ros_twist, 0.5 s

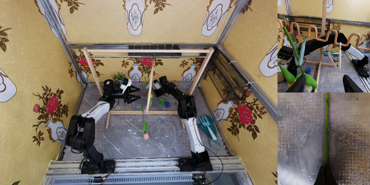R 583 -129 14, 41 27 -87, 43 -90 -7, 4. L 352 51 307, 3 -100 -1, -100 -3 9, 65. Camera -129 62 894, 64 -2 -77, -2 -100 1

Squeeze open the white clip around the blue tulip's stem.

right_twist: {linear: {x: 0.004, y: 0.001, z: 0.130}, angular: {x: 0.00, y: -0.02, z: 0.00}}
right_gripper: {position: 0.000}
left_twist: {linear: {x: 0.000, y: 0.000, z: 0.000}, angular: {x: 0.00, y: 0.00, z: 0.00}}
left_gripper: {position: 0.066}
